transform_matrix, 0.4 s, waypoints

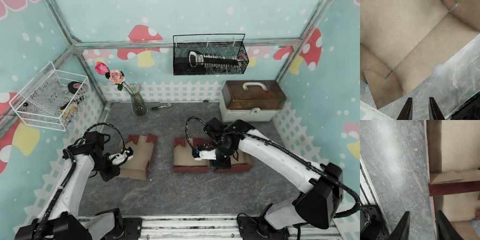R 215 -115 154, -2 9 -100, 99 -11 -3, 33. L 202 328 110, 12 -10 -99, -79 -61 -4, 19. Camera -52 41 797, 62 0 -78, -1 -100 0
right matrix: 0.113 0.993 -0.024 0.215 0.990 -0.110 0.086 -0.115 0.082 -0.034 -0.996 0.154; gripper: 0.033
left matrix: 0.604 -0.788 0.122 0.202 -0.783 -0.615 -0.095 0.328 0.150 -0.038 -0.988 0.110; gripper: 0.019

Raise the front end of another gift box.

right matrix: 0.248 0.968 0.021 0.216 0.964 -0.249 0.094 -0.186 0.096 -0.003 -0.995 0.164; gripper: 0.034
left matrix: -0.091 -0.984 0.153 0.204 -0.991 0.074 -0.114 0.323 0.100 -0.162 -0.982 0.108; gripper: 0.023
